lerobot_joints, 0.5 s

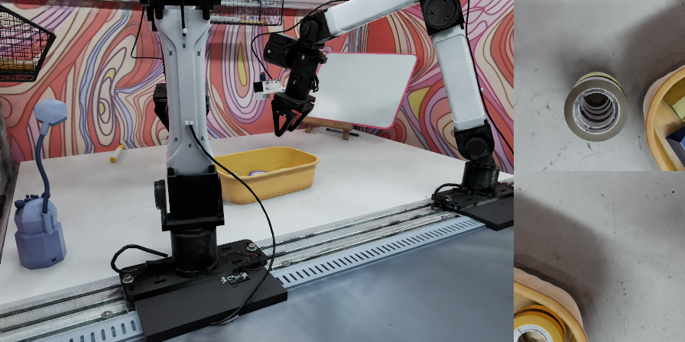R joints 37 111 91 -53 2 6, 352 -49 110, 25 14 -96, 50 -86 0, 58. L joints -14 86 70 -56 3 9, 316 216 144, 27 -12 -96, -38 -92 1, 54. Camera -461 437 320, 85 -42 -32, -45 -89 0
{"right_j1.pos": 36.7, "right_j2.pos": 111.0, "right_j3.pos": 90.7, "right_j4.pos": -53.2, "right_j5.pos": 1.6, "right_j6.pos": 5.7, "right_grip.pos": 63, "left_j1.pos": -14.0, "left_j2.pos": 86.4, "left_j3.pos": 70.3, "left_j4.pos": -56.4, "left_j5.pos": 2.8, "left_j6.pos": 8.7, "left_grip.pos": 59}

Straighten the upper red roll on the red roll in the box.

{"right_j1.pos": 57.3, "right_j2.pos": 99.2, "right_j3.pos": 74.8, "right_j4.pos": -50.4, "right_j5.pos": 9.7, "right_j6.pos": 30.6, "right_grip.pos": 61, "left_j1.pos": -14.0, "left_j2.pos": 86.4, "left_j3.pos": 70.3, "left_j4.pos": -56.4, "left_j5.pos": 2.8, "left_j6.pos": 8.7, "left_grip.pos": 59}
